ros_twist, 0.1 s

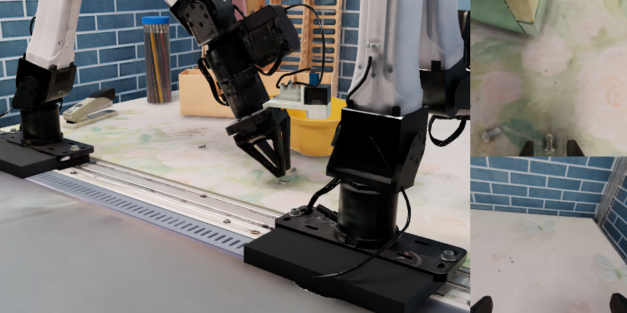R 367 -331 123, 98 -11 -19, -8 -99 15, 94. L 137 -97 29, 16 -43 -89, -94 -33 -1, 24. Camera -539 -562 296, 74 60 -30, 63 -78 0

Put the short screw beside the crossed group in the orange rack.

right_twist: {linear: {x: 0.000, y: 0.000, z: 0.000}, angular: {x: 0.00, y: 0.00, z: 0.00}}
right_gripper: {position: 0.094}
left_twist: {linear: {x: -0.001, y: -0.003, z: 0.005}, angular: {x: -0.03, y: -0.01, z: 0.00}}
left_gripper: {position: 0.025}
